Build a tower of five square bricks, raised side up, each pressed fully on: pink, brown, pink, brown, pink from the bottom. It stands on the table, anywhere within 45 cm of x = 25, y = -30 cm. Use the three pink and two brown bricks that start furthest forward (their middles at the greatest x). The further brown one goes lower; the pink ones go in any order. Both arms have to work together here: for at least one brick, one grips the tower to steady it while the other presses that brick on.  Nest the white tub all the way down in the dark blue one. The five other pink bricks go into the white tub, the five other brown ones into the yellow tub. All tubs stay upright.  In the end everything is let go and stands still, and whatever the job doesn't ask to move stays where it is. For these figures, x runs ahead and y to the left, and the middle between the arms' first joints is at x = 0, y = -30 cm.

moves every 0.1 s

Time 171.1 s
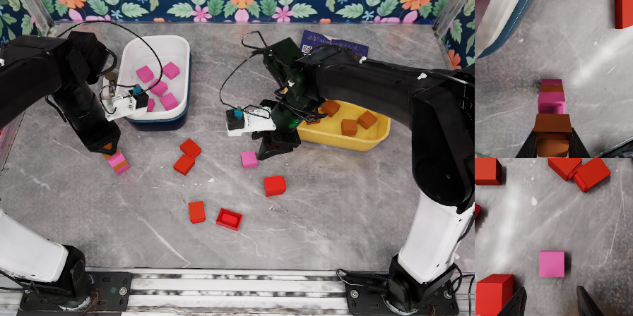C561 R504661347455589490482502598050 L427654344500600499562499422030

L499507502
L500506501
L500505501
L501504501
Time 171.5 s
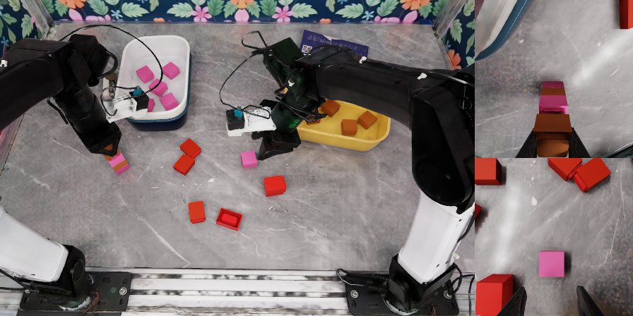C561 R504661347455589490482502598050 L426656345500600499562499422030

L501504500
L500503500
L500502500
hold
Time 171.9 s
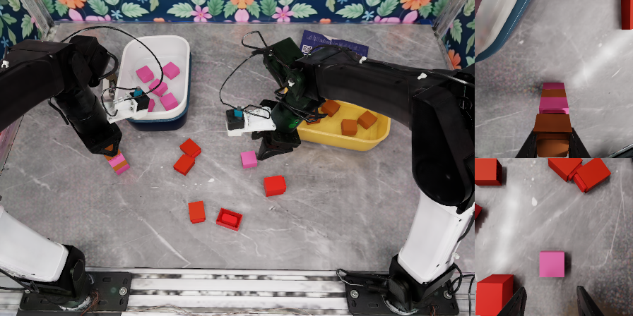C561 R504661347455589490482502598050 L426656345500600500562500422030

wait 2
L500502499
L500503498
L501503499
L501501500
hold
